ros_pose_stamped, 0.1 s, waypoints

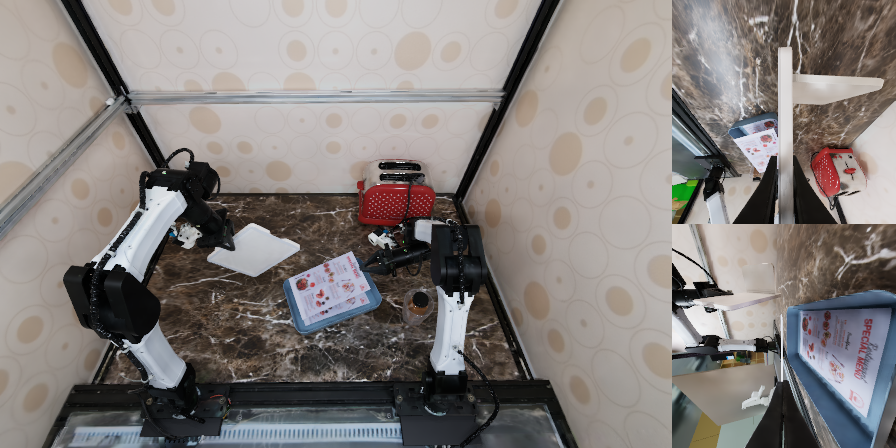R 324 -146 115, -15 96 -25, 7 -24 -97, 0. L 329 217 227, 9 -26 -96, 100 7 7, 14. Camera -147 -51 861, 65 -1 -76, -1 -100 1
right_pose: {position: {x: 0.3241, y: -0.1457, z: 0.1149}, orientation: {x: -0.788, y: -0.074, z: 0.041, w: 0.610}}
right_gripper: {position: 0.0001}
left_pose: {position: {x: 0.3286, y: 0.2171, z: 0.2268}, orientation: {x: 0.678, y: 0.722, z: -0.066, w: 0.122}}
left_gripper: {position: 0.0138}

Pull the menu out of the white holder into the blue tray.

right_pose: {position: {x: 0.3222, y: -0.1473, z: 0.0659}, orientation: {x: -0.797, y: -0.090, z: 0.042, w: 0.596}}
right_gripper: {position: 0.0000}
left_pose: {position: {x: 0.4063, y: 0.1811, z: 0.1915}, orientation: {x: 0.581, y: 0.717, z: -0.302, w: 0.239}}
left_gripper: {position: 0.0000}
